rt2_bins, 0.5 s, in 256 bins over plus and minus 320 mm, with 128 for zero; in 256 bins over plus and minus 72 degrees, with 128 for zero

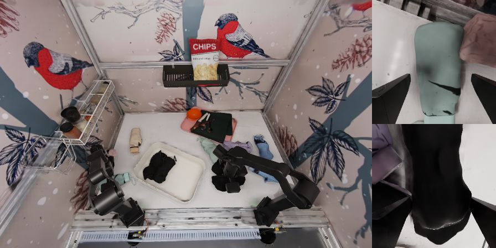R 171 -152 51, -8 0 -100, -99 -6 8, 74. L 180 479 54, -3 19 -98, 95 32 3, 75. Camera -131 62 875, 65 0 -76, -1 -100 -1

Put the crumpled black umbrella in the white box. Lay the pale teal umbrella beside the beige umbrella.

0 127 127 119 128 128 128 38 127 130 118 121 127 129 30
